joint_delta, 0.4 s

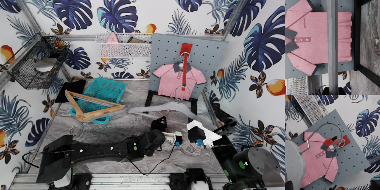R joints 2 22 61 -38 -13 -56, 165 -262 423, 97 25 2, 12 -55 83, 93. L joints -76 107 73 17 -45 75, 248 -168 224, 85 -48 -21, -21 7 -98, 9. Camera -55 -61 798, 63 0 -78, 0 -100 0

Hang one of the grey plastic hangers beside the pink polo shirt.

L527543551497539516491
